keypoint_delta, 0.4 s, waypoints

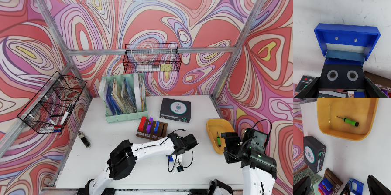R 375 638 282, 6 79 61, 8 60 -79, 86. L 137 777 320, 6 92 38, -98 12 -13, 66. Camera 843, -2 71 70, 100 3 0

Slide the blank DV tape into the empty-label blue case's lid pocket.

R500500500500497503500503496 L497502501539494506459504495
